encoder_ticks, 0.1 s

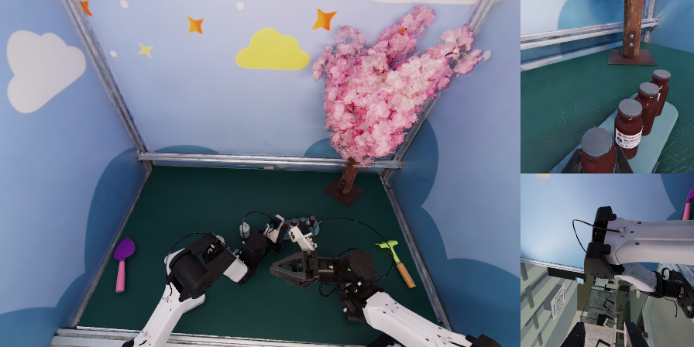R joints 31 64 22 55 -61 93, 172 -41 280, 0 99 12, 13 11 -98, 32. L joints -45 137 64 66 -6 -1, 420 -91 53, 77 -62 -14, -63 -78 0, 25. Camera -56 -1 860, 68 0 -73, -1 -100 0
2400,2775,2299,2678,1354,3104,32,1539,3612,2775,2796,1978,2042,25

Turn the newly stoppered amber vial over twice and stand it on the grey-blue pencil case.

2400,2775,2299,2678,1354,3104,32,1539,3612,2775,2797,1977,2041,39
